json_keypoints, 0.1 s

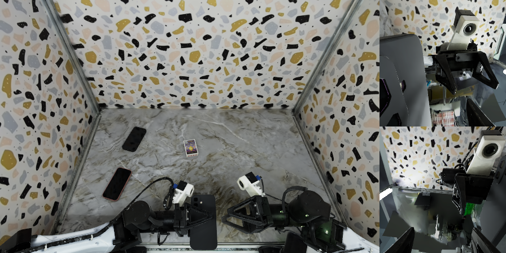R 41 -49 331, -3 100 7, 6 7 -100, 72. L 50 2 270, 0 -99 12, -2 12 99, 58. Camera -138 62 889, 65 -1 -76, 0 -100 1
{"right": {"points": [44.9, -168.8, 323.3, 38.7, -52.2, 376.9, 43.8, -46.0, 285.7]}, "left": {"points": [51.0, 120.9, 255.8, 49.6, 6.4, 308.6, 51.2, -2.9, 231.7]}}

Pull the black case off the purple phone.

{"right": {"points": [47.1, -173.7, 303.4, 43.7, -51.3, 341.6, 43.4, -56.7, 251.1]}, "left": {"points": [50.2, 122.6, 262.7, 47.7, 11.0, 321.4, 50.8, -2.3, 245.2]}}
